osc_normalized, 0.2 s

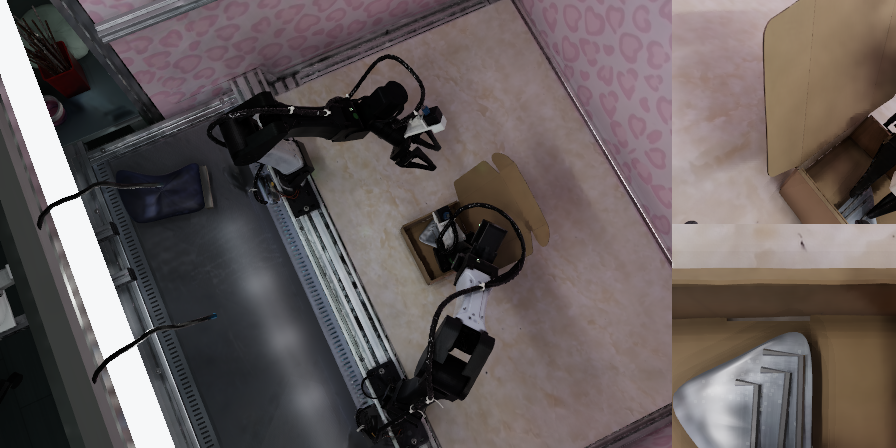R 271 -3 21, 0 53 -85, 100 0 1, 25. L 308 172 141, 58 -73 -35, -62 -68 39, 62. Camera -79 -133 1386, 9 20 -98, 91 -42 0

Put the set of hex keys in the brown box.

[0.000, 0.002, 0.001, 0.000, 0.000, 0.000, 0.55, 0.000, 0.000, 0.000, 0.000, 0.000, 0.000, -0.35]
